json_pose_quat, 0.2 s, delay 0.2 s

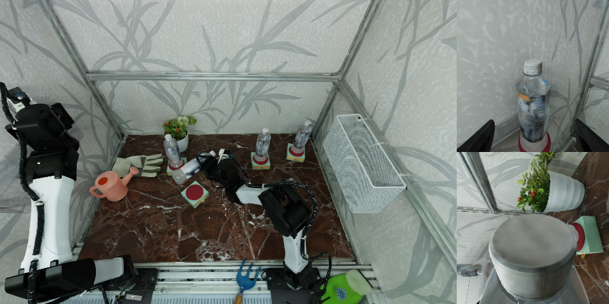R 422 62 177, 67 73 -12, 0 -17 -99, 52. L 335 494 510, 62 79 -1, 79 -62 -1, 84. Camera -114 -55 896, 63 -1 -77, 0 -100 1
{"right": {"position": [0.422, 0.062, 0.177], "rotation": [0.603, -0.713, 0.230, -0.273], "gripper": 0.052}, "left": {"position": [0.335, 0.494, 0.510], "rotation": [0.311, -0.640, -0.308, -0.632], "gripper": 0.084}}

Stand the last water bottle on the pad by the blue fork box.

{"right": {"position": [0.378, 0.085, 0.222], "rotation": [0.449, -0.756, -0.073, -0.471], "gripper": 0.011}, "left": {"position": [0.335, 0.494, 0.509], "gripper": 0.085}}
